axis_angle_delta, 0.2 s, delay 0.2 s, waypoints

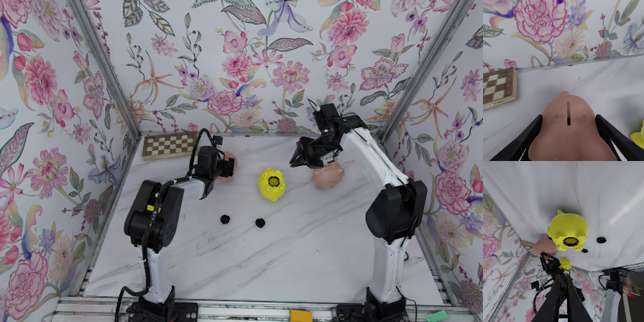R 424 -97 194, 12 56 -82, -95 -17 -26, 8. L 520 153 103, 85 -24 -47, -25 -97 5, 76. Camera -136 62 884, 64 2 -77, 1 -100 -1

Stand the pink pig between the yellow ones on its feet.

right position: -0.9 0.0 -1.0; rotation: -0.39 0.86 0.33 2.8; gripper: 0.8
left position: 1.5 2.5 -0.7; rotation: 0.20 -0.52 0.83 7.7; gripper: 3.5
